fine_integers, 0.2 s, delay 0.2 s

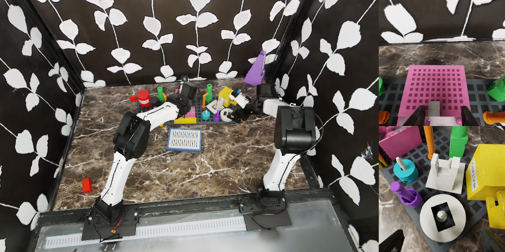R 434 -266 80, 49 52 -70, 72 -69 -1, 87. L 536 -34 109, 83 -10 -54, -9 -100 4, 39. Camera -160 3 880, 55 -4 -84, -9 -100 -1
43446,-26609,7984,-24301,-10304,-10082,8686,53580,-3426,10876,26915,-909,14597,3895

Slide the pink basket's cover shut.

43447,-26611,7992,-24302,-10306,-10087,8609,54707,-2883,8069,27366,-1018,14276,3839
